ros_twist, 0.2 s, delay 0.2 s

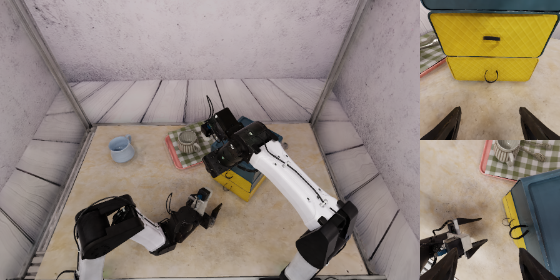R 306 -82 276, 37 27 -89, 57 -82 -1, 71. L 282 -60 72, 75 -60 -28, -62 -78 0, 67. Camera -133 -57 890, 66 0 -75, -1 -100 -1

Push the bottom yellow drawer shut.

finished: true
